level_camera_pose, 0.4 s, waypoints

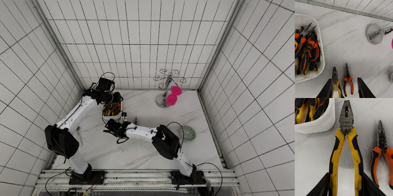R -171 821 407, -14 82 55, 99 17 1, 53. L -191 660 541, 35 79 50, 93 -37 -7, 38. Camera 899, 0 76 65, 100 0 0
R457705352486582555599517501053 L452665385535579550593463493038

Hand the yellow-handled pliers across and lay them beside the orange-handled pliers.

R457717352490581558599512500012 L439679390511589544599486503038
